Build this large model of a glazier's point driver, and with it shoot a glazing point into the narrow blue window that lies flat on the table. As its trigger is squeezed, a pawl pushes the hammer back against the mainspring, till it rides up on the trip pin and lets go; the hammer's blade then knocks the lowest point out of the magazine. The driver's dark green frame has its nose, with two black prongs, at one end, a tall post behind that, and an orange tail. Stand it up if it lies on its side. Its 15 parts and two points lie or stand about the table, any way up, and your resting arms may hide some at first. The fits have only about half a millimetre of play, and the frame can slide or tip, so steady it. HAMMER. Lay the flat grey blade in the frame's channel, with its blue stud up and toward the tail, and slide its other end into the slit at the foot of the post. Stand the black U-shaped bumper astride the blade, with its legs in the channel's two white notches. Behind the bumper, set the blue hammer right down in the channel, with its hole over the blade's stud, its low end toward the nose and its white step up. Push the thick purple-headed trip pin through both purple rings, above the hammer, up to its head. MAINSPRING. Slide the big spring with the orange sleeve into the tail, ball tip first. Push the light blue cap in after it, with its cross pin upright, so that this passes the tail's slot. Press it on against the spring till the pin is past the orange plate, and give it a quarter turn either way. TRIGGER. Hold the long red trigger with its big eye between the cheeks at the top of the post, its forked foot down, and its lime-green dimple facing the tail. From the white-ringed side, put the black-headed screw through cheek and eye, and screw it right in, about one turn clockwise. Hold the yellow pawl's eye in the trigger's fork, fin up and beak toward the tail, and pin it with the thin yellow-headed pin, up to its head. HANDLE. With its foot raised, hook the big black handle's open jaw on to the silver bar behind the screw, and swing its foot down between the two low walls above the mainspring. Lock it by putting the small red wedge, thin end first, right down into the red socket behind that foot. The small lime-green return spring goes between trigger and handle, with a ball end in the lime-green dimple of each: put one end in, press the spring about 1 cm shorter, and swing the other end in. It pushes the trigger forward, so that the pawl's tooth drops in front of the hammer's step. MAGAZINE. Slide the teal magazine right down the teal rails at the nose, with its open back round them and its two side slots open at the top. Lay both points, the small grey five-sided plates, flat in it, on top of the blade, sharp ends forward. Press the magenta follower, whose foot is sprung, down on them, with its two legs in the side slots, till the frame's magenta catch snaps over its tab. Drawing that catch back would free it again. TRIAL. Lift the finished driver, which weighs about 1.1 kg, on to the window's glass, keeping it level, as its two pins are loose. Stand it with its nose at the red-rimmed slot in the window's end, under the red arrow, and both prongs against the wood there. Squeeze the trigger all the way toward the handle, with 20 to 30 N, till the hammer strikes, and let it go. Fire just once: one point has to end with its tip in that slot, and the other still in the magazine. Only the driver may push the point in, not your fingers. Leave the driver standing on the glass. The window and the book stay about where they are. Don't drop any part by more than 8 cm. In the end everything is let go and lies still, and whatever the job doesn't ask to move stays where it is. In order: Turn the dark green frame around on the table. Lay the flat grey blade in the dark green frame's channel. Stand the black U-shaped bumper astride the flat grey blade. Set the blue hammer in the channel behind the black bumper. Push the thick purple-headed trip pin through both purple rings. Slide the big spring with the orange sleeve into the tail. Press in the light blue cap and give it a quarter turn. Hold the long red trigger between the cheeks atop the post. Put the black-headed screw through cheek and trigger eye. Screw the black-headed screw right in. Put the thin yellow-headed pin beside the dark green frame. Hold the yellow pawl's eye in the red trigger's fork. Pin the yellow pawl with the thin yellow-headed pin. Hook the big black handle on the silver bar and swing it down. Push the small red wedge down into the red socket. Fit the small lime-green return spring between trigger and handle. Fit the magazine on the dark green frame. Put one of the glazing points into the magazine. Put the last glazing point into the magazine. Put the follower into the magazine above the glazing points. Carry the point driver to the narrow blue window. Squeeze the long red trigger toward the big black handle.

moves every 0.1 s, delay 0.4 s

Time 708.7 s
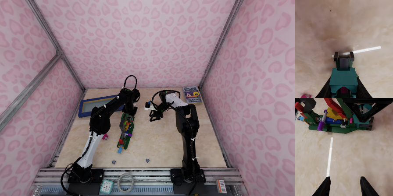C550 R505700368434572477495526597048 L468709375496599490598501479036

L500508500
L500510499500500499490
L500511500
L500508500
L501504500
L500504500
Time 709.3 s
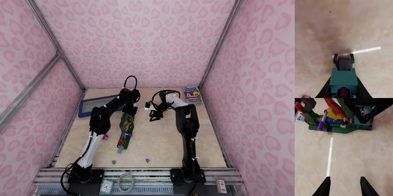C550 R505700368434572477495526597048 L468711375496599490598501479036

L500504500
L500505500501500498490
L501504500
hold
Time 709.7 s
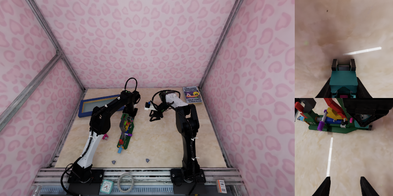C550 R505700368434572477495526597048 L468714375496599490598501479036

hold
hold
hold
hold
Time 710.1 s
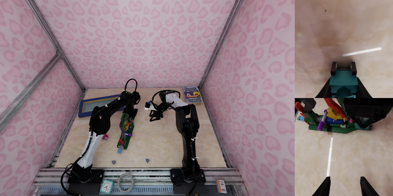C550 R505700368434572477495526597048 L468715375497600491598501479036

hold
hold
hold
hold
